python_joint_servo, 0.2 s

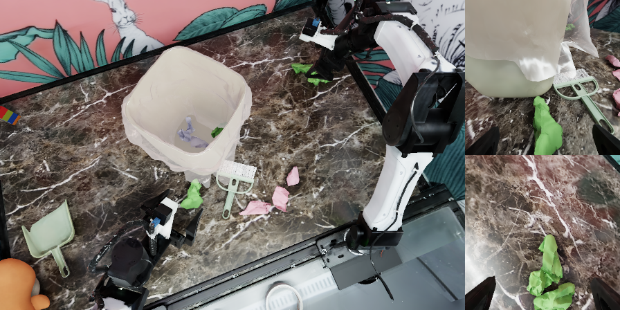R joints -20 130 112 -57 -29 -66, 495 -402 88, 36 37 -85, 75 -66 3, 98. L joints -35 82 6 56 13 6, 239 81 77, 60 -72 -34, -76 -64 1, 92. Camera 131 -10 750, 26 -10 -96, -36 -93 0
right.servo_j([-0.355, 2.275, 1.950, -0.997, -0.505, -1.155])
right.gripper.move(0.098)
left.servo_j([-0.615, 1.438, 0.106, 0.986, 0.220, 0.100])
left.gripper.move(0.092)

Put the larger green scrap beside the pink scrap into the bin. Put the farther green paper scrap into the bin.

right.servo_j([-0.377, 2.321, 1.991, -1.054, -0.552, -1.192])
